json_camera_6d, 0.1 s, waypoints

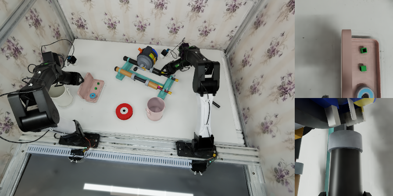R 89 -161 990, -79 30 53, 39 -41 82, 35. L -382 -100 885, 24 2 97, 97 9 -24, 32. Camera 839, 2 -50 -87
{"right": {"position": [0.089, -0.161, 0.990], "rotation": [-0.467, -0.859, -0.209, 0.393, -0.414, 0.821], "gripper": 0.035}, "left": {"position": [-0.382, -0.100, 0.885], "rotation": [0.091, -0.996, 0.001, 0.967, 0.088, -0.240], "gripper": 0.032}}

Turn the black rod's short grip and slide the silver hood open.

{"right": {"position": [0.088, -0.160, 0.989], "rotation": [-0.534, -0.767, -0.354, 0.451, -0.614, 0.648], "gripper": 0.030}, "left": {"position": [-0.381, -0.100, 0.886], "rotation": [0.090, -0.996, 0.004, 0.968, 0.087, -0.236], "gripper": 0.032}}
